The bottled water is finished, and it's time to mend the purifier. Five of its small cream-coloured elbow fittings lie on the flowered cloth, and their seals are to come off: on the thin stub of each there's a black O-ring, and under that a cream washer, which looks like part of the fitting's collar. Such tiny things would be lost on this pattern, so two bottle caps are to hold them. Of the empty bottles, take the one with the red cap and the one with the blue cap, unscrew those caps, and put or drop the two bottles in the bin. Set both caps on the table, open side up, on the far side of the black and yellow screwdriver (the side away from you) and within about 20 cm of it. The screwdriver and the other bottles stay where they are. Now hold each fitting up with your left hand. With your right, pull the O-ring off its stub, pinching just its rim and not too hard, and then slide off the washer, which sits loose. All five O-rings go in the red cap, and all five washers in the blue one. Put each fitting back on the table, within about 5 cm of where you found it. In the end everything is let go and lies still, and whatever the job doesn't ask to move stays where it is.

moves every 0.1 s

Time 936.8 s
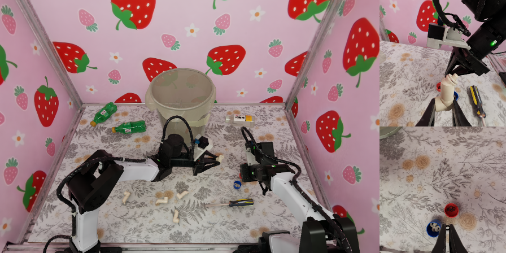C550 R555698358484586549598510515007 L526682357598519508510489401022

R504536515508486491500
R501527511507491495500
R499513509506495498500
R499506506505497499500
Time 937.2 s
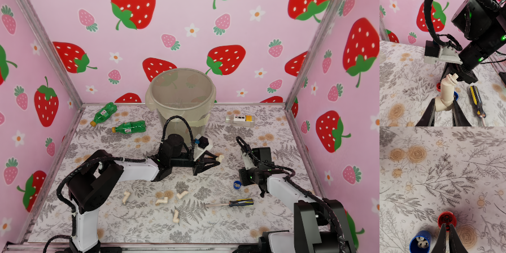C550 R556708361485585551597502525007 L526682357598519508510489401022

R500504503503498500500
R500507499
R500508497
R499509495
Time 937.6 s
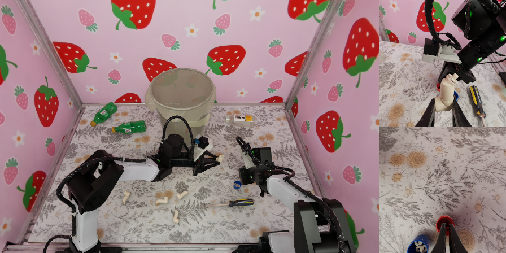C550 R556707363485583554597500526007 L526682357598519508510489401022

R499507496
R499504498
R498502499
R498501499
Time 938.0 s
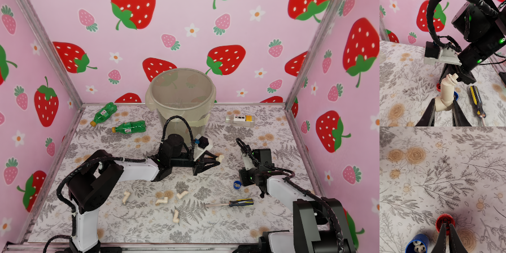C550 R557709362485584553596500527007 L526682357598519508510489401022

R498501499
hold
hold
hold
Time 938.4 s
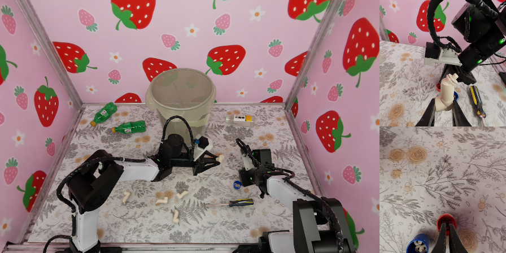C550 R556709362484584553596501527007 L526682357598519508510489401022

hold
R500500500499500500516
R500500500499500500516
R500499500500500500510
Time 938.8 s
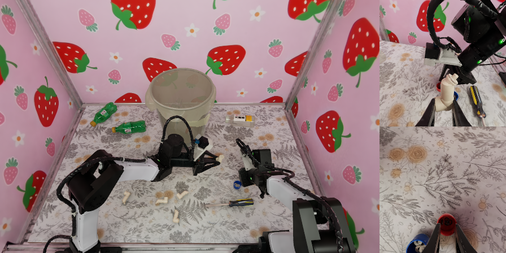C550 R556709362484584552596501527021 L526682357598519508510489401022

hold
hold
hold
R500486500
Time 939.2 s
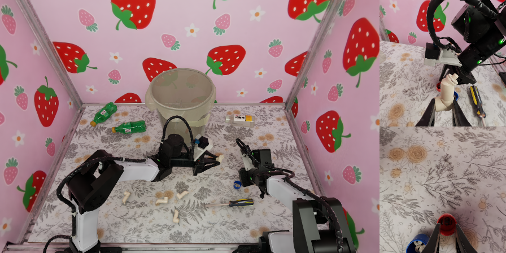C550 R556709362484584552596501527022 L526682357598519508510489401022

R499474500
R489457497503497501500
R480446494505494501500
R472446487504492502500
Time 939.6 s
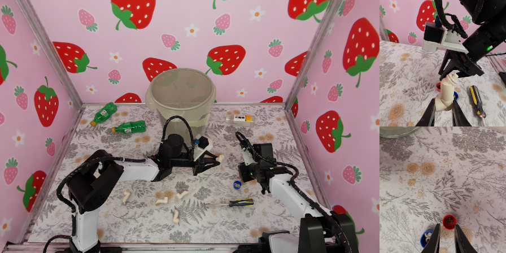C550 R552696362481580556595500532022 L526682357598519508510489401022

R469450483503492502500
R469453481502493503500
R470454480502494502500
R471452482503495502500
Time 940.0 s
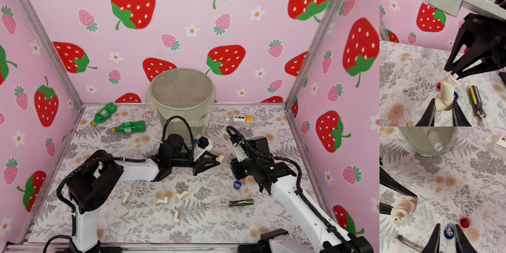C550 R540679358471576558590501544022 L526682357598519508510489401022

R472450484504496502500
R478467492503498502500
R484483500502500501500
R493500506
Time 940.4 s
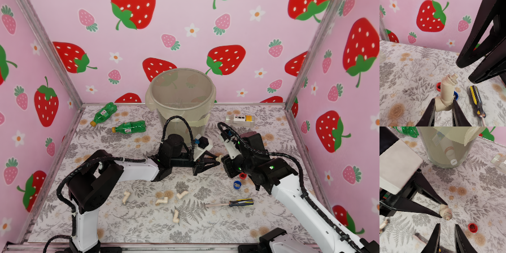C550 R531670356465573558586501550022 L526682357598519508510489401022

R496506510500503499500
R497504511502503500500
R497501511503503501500
R497498510504503501500
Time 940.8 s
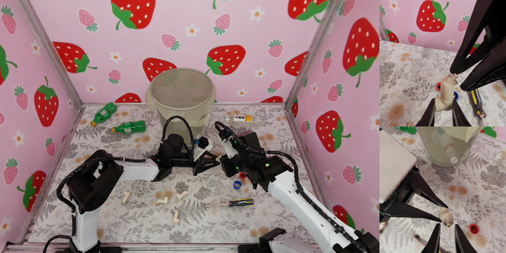C550 R530672357466575557587501550022 L526682357598519508510489401022

R498499507503503501500
R499500506502502501500
R500500505502502501500
R500500505
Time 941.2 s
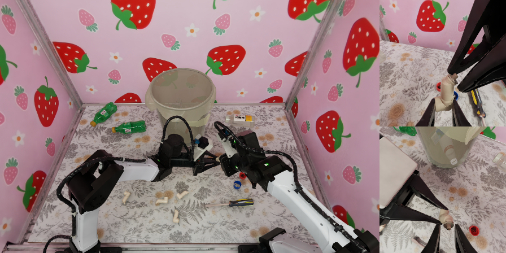C550 R529671358466574558587501550022 L526682357598519508510489401022

R500500504
R501500504
R501500503
hold
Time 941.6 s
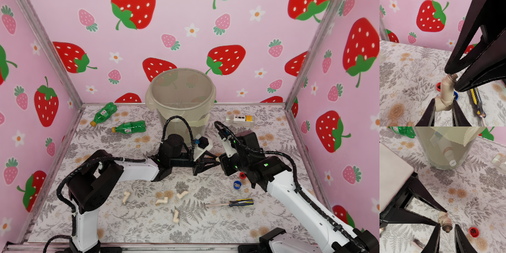C550 R529671359466573559587501549022 L526682357598519508510489401022

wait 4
R500501500
R499502500
R499502500
hold
